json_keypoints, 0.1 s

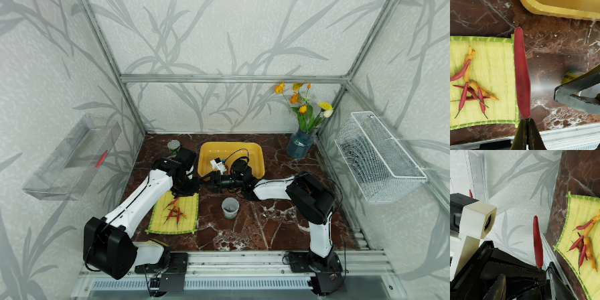R 264 156 182, -2 99 -10, 10 -10 -99, 43. L 231 192 164, 16 -16 -97, 2 -99 17, 2. Camera -128 59 868, 64 -1 -76, 0 -100 0
{"right": {"points": [266.8, 36.4, 194.8, 261.2, 158.9, 213.7, 267.5, 152.5, 151.0]}, "left": {"points": [212.6, 211.4, 280.8, 231.6, 180.9, 165.8, 231.2, 202.9, 162.0]}}

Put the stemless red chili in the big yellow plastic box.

{"right": {"points": [270.0, 72.5, 180.1, 265.2, 195.6, 195.9, 273.3, 187.2, 132.6]}, "left": {"points": [212.0, 212.0, 280.7, 231.0, 182.6, 165.5, 230.6, 202.3, 162.1]}}
